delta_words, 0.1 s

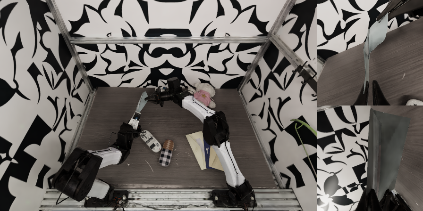R -62 715 612, -96 28 2, 27 92 -29, 1. L -133 762 499, 9 27 96, 91 36 -19, 5. Camera 904, 1 78 62, 100 -1 0

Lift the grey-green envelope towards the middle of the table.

R left 1 down 9 near 5 ccw 1 tipright 1 close 1 L left 13 down 4 near 4 tipaway 1 cw 4 tipleft 15 close 5
